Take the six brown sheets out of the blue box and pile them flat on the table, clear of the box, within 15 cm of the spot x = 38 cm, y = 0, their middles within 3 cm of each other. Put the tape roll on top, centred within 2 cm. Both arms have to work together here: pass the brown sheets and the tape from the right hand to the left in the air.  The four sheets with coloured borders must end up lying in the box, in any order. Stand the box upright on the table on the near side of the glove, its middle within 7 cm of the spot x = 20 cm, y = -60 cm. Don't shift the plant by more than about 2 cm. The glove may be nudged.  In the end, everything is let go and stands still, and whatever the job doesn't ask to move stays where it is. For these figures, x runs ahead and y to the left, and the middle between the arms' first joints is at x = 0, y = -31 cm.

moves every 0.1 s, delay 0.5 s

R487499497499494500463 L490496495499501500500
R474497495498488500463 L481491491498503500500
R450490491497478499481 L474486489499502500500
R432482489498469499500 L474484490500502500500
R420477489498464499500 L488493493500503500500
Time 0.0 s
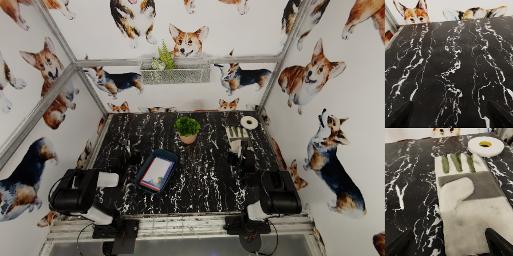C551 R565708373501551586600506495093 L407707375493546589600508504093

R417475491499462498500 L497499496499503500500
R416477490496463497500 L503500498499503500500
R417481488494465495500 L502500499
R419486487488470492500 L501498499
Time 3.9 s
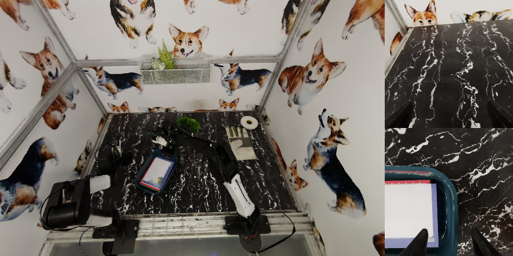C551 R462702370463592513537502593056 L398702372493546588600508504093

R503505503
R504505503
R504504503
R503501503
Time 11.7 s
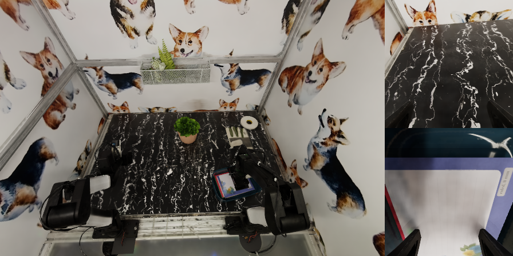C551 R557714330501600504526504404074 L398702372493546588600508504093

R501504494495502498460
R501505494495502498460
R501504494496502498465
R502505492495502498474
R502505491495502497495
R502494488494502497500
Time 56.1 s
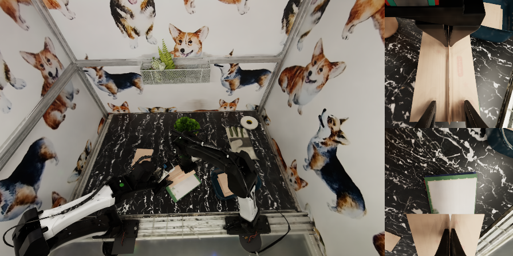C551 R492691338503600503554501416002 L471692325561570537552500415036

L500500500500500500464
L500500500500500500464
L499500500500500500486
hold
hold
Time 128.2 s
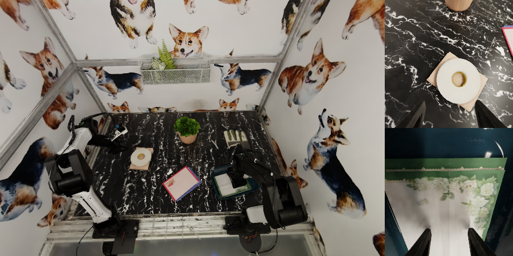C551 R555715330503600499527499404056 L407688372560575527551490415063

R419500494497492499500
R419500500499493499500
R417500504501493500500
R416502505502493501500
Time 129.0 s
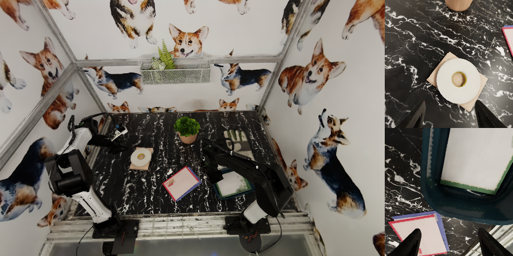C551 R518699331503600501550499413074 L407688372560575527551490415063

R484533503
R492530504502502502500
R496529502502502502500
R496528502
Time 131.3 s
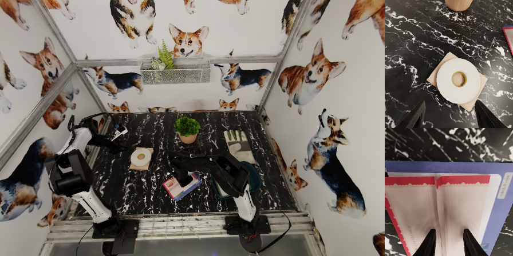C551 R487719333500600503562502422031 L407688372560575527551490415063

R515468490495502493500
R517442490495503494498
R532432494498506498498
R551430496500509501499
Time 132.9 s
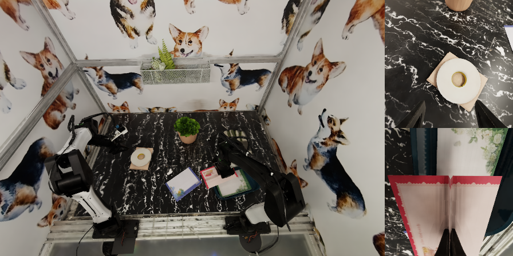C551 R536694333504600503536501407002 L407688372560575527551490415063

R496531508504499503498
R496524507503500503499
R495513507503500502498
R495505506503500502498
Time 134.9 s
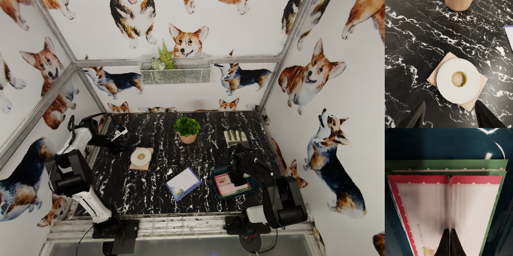C551 R555715331503600501527500404002 L407688372560575527551490415063

R485435498500500500509
R458449498500496500500
R435473494499493499500
R421496489496490498500
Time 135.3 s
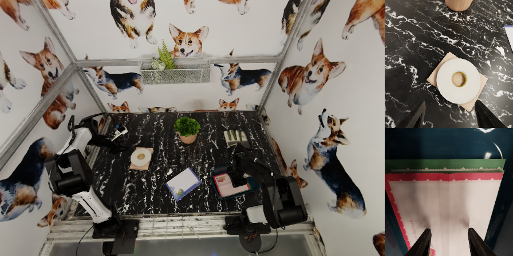C551 R555714330503600500527499404056 L407688372560575527551490415063

R420504493496491498500
R420504499499492498500
R419504503501492499500
R417507504502491500500
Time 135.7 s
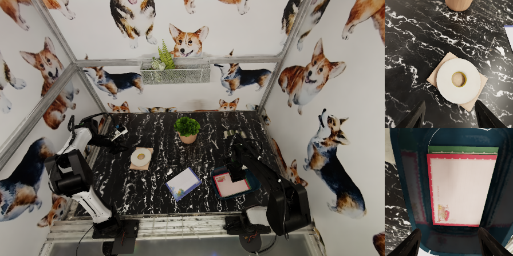C551 R546697334501600506532505406074 L407688372560575527551490415063

R417509505502490501500
R433520506502492501500
R448530506503494501500
R474537504
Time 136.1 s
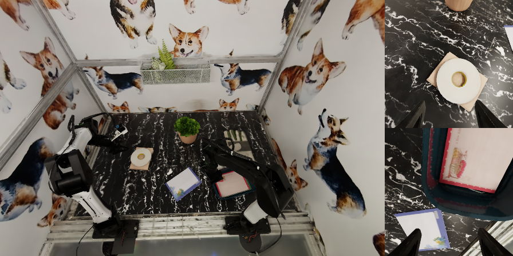C551 R521697331502600501548500412074 L407688372560575527551490415063

R487539504
R495535504
R499535503
R499533503
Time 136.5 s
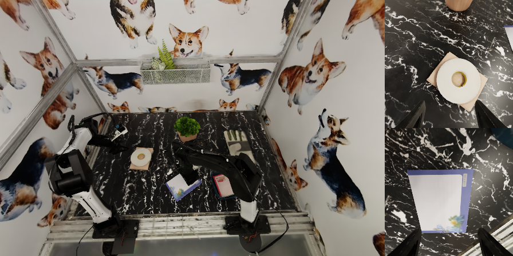C551 R491702332501600501560501420074 L407688372560575527551490415063

R498531503
R500529502501501499500
R502527501
R503521500
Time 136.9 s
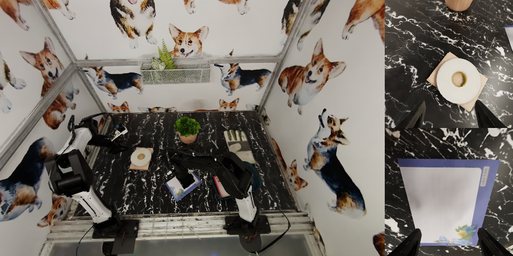C551 R487713332501600501562501421074 L407688372560575527551490415063

R504521500500501497500
R504520500500501497500
R504520500500501497500
R504520500500501497500
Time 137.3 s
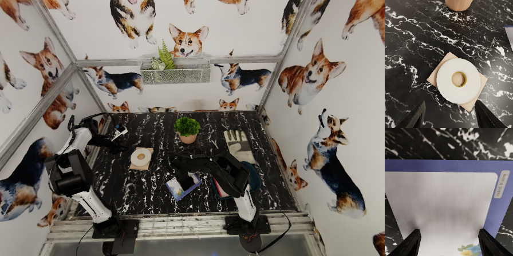C551 R487720332500600502561501421074 L407688372560575527551490415063

R504520500500501497500
R504520500500501497500
R504520499500501497500
R504519499500501497460
R504519499499501496460
R504519499499500496460
R504519500499500496465
R505519499499500496475
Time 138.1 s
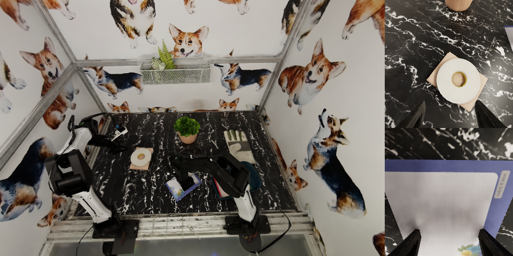C551 R487720332500600502561501421074 L407688372560575527551490415063

R507519498499500495500
R509507496498500494500
R511495495498500493500
R512469496498500494500
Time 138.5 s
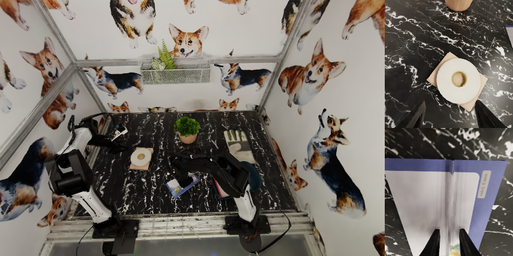C551 R487720332500600502561502421015 L407688372560575527551490415063

R513444496499501494498
R530432499500504497498
R549429499502507499498
R575449496501510498498
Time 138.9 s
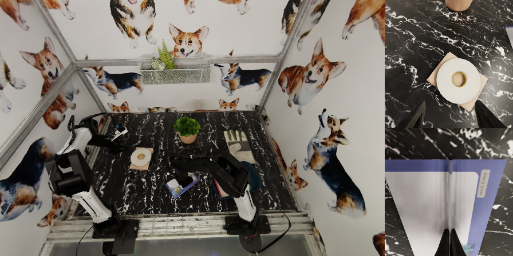C551 R487720332500600502561502421002 L407688372560575527551490415063

R590470496499512496498
R596489493497512494498
R593494493497510495499
R589496494499509497498
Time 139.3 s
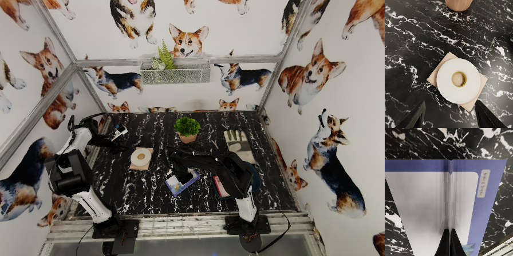C551 R489706332500600502560501420002 L407688372560575527551490415063

R587496495500508498498
R581504496500507499498
R576511498500507499498
R551528498500503499498
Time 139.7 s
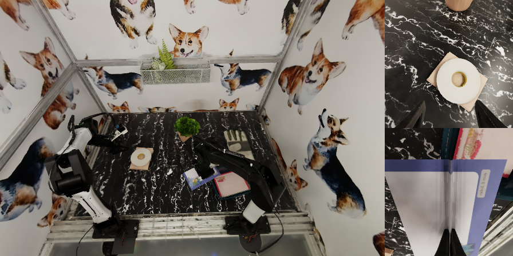C551 R516694332501600502546502411002 L407688372560575527551490415063

R526539501502500500498
R506544503503496500498
R501542507504497500498
R500534508503497500498
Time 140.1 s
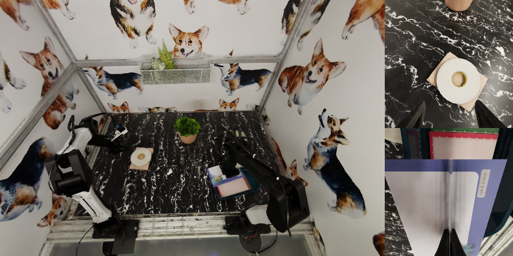C551 R544694332502600503529502404002 L407688372560575527551490415063

R500528506
R500517505
R500509504
R500504504
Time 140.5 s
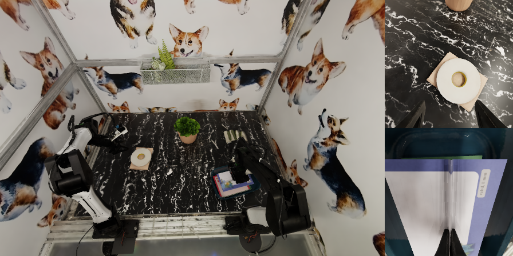C551 R555706330503600500525499403002 L407688372560575527551490415063

R501503502
R501503500
R502503498
R501503498
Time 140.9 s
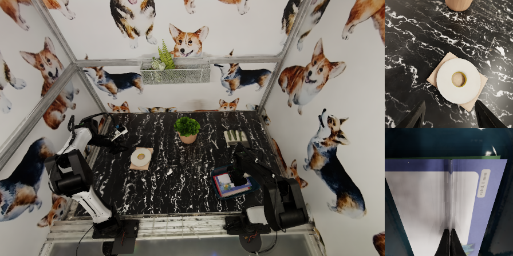C551 R555713330502600501526500403002 L407688372560575527551490415063

R501501499
hold
hold
hold
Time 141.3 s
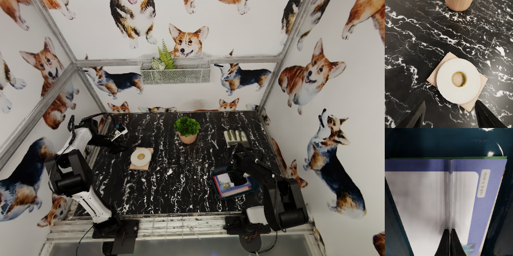C551 R555714331502600502527501404002 L407688372560575527551490415063

R501500499499500499540
R502499498498500499540
R502487496497500499540
R502474495497499499525
R504450503499495499517
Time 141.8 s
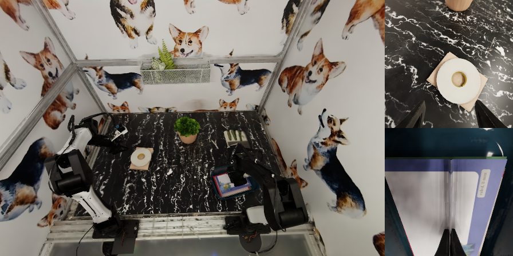C551 R555714331502600501527501404002 L407688372560575527551490415063

R506431511501491499505
R519443535502480498500
R531465553501471497500
R540491562498465495500
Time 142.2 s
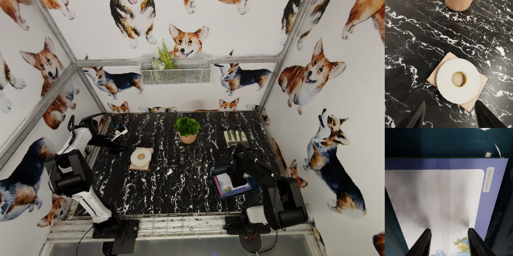C551 R555714330503600500527499404048 L407688372560575527551490415063

R540501568498462495500
R538502574502462496500
R537502579505463497500
R528518561506473497500
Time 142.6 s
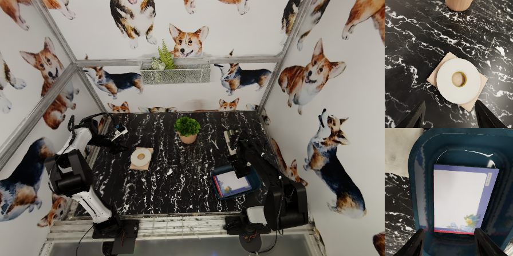C551 R557696340503600506537505407065 L407688372560575527551490415063

R519534541505482498500
R508536517503490499500
R503531507501495500500
R503517506502498500500
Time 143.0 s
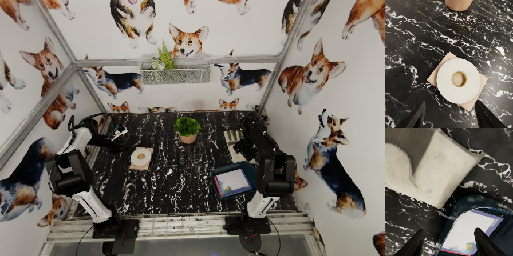C551 R570697362505600503564499423065 L407688372560575527551490415063

R503507507503499500500
R502502507503500500500
R502501505
R502501503
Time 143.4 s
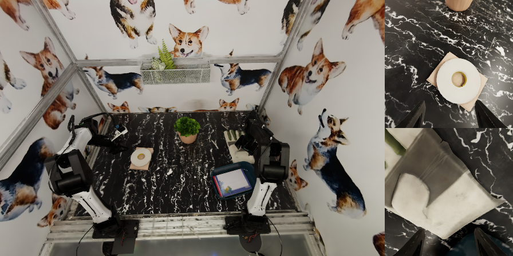C551 R575707373506600505577499436065 L407688372560575527551490415063

R502501502
R502501502
R501501501
hold
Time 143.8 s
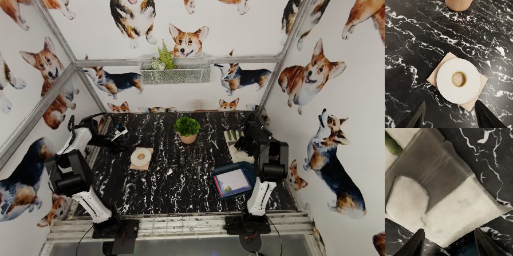C551 R575710374506600506578499437065 L407688372560575527551490415063

hold
hold
hold
hold
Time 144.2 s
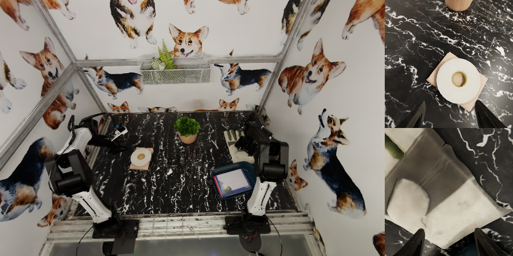C551 R576709374506600507578500437065 L407688372560575527551490415063

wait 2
R499504500
R499506501
R499506501
R500506502
R499506502
R499504502
R499506502
R499506502
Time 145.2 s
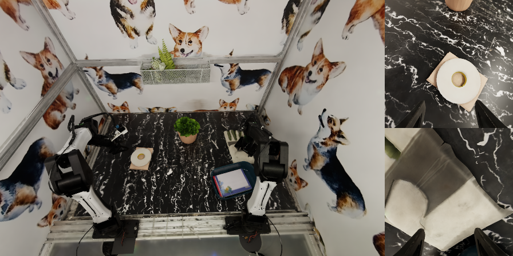C551 R576711374506600507577500437065 L407688372560575527551490415064

R499505502
R499506502
R499506502
R499505502
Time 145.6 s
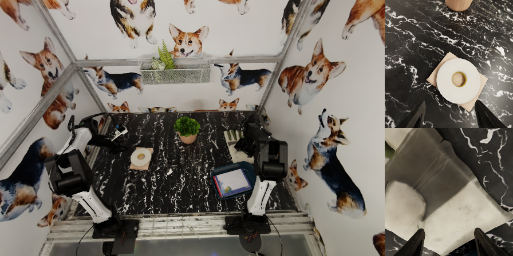C551 R576713374506600506577499437065 L407688372560575527551490415064

R499506502
R499506502
R499505502
R499506501
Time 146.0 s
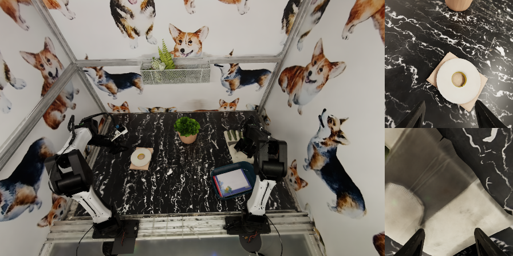C551 R576715374506600506577500437065 L407688372560575527551490415064

R500500500
hold
hold
hold
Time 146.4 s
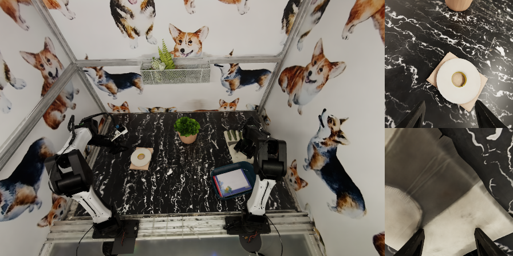C551 R576717374506600507577500437065 L407688372560575527551490415064

R500502500
R500504499
R501505502499500500500
R503504505
R506504510
R508504514
R508504515
R510503518
R511502520503501497500
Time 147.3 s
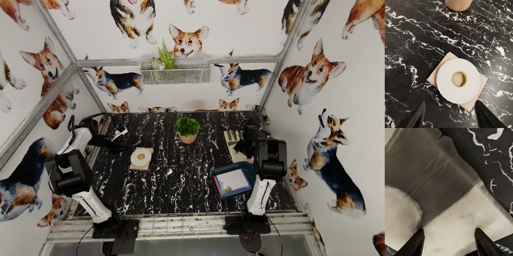C551 R576717374506600507578500437065 L407688372560575527551490415064

R512502522504501497500
R512502522505502497500
R512502522505502497500
R512501521505502497500
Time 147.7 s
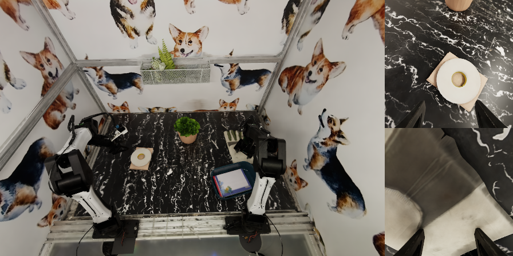C551 R576717375503600503579499438065 L407688372560575527551490415064

R511500519505502497500
R510500518505502497500
R509500516505501497500
R508500516505501497500
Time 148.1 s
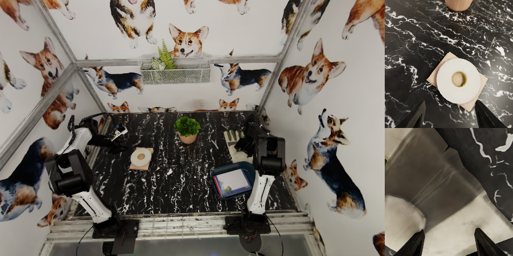C551 R577718377503600502579499438065 L407688372560575527551490415064

R508500516505501497500
R508500516505501497500
R508500515505501497500
R507500513505501497500
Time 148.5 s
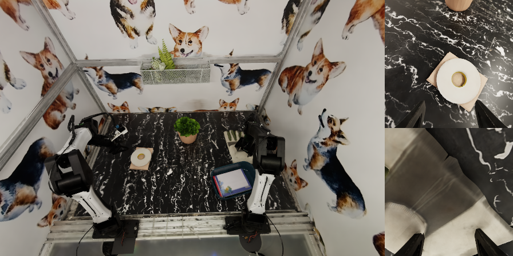C551 R578718378503600502578499438065 L407688372560575527551490415064

R507500513505501497500
R509500517504501497500
R512500521504501497500
R514501524504501497500
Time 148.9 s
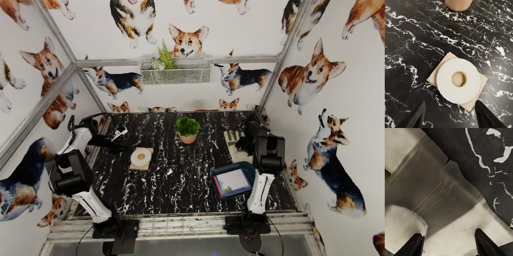C551 R578718379503600502578499438065 L407688372560575527551490415064

R514501522502500497500
R513502519
R512502517501500498500
R509502509
R506502503
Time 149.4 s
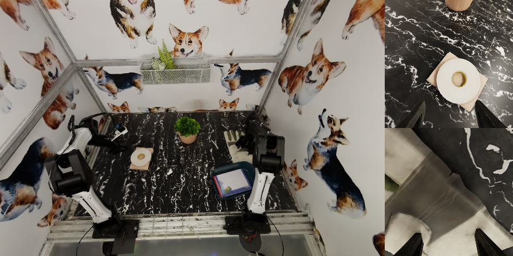C551 R580718382503600504578500437065 L407688372560575527551490415064

R504502500
R503501499
R503501499
R503501499
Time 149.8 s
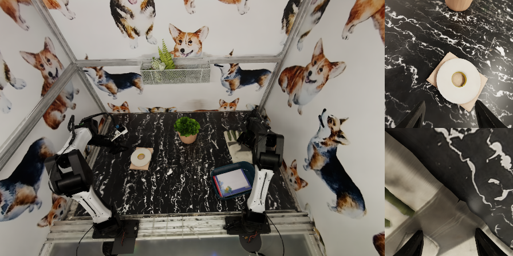C551 R583718389504600507578501437065 L407688372560575527551490415064

R503501499
R503501499
R502501499
R502501499
R502501498
R502501498
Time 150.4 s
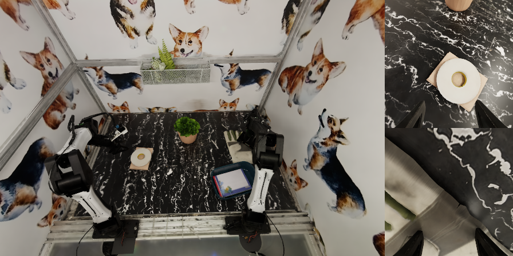C551 R583718389504600507578501437065 L407688372560575527551490415064

R501490496499503499500
R500479495498505499500
R482472488498519500500
R461468480498532503500
R436474470498543506500
R418475465500549507500
R415479463501549508500
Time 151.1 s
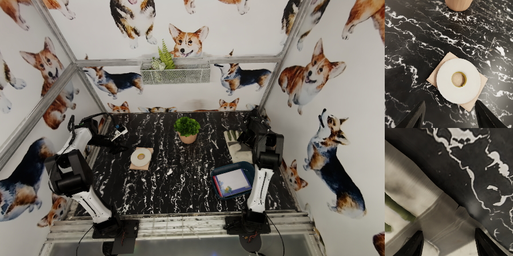C551 R584718390506600507577500437065 L407688372560575527551490415064

R422483464501548508500
R445496472501536508500
R462507479501524508500
R476511485500513507500
